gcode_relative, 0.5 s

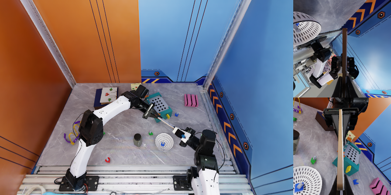R 228 -219 192, 75 62 -23, 63 -55 54, 5. L 299 -136 195, -43 -83 -35, 63 -55 55, 5. Camera -134 -58 879, 65 0 -76, 0 -100 0

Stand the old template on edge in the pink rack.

T1 G91 G1 X-0.3 Y0.3 Z-0.5 A0.0 B-0.3 C0.1 S0.1
T2 G91 G1 X0.0 Y0.0 Z-0.6 A0.1 B0.0 C-0.1 S44.4
